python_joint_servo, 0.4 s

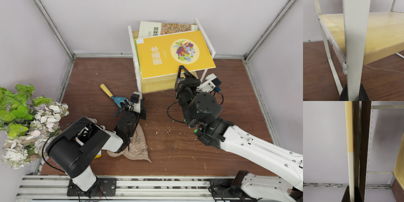R joints 50 82 58 30 43 86, 364 -49 344, 99 12 5, 5 -1 -100, 4. L joints -36 105 26 69 -19 -3, 379 103 101, 95 -28 -16, -29 -96 0, 11. Camera 9 58 769, 47 0 -88, 1 -100 1
right.servo_j([0.872, 1.435, 1.017, 0.518, 0.747, 1.493])
right.gripper.move(0.004)
left.servo_j([-0.624, 1.831, 0.458, 1.212, -0.327, -0.053])
left.gripper.move(0.011)

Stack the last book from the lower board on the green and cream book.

right.servo_j([0.838, 1.514, 1.061, 0.470, 0.715, 1.477])
right.gripper.move(0.000)
left.servo_j([-0.623, 1.847, 0.467, 1.216, -0.326, -0.046])
left.gripper.move(0.005)
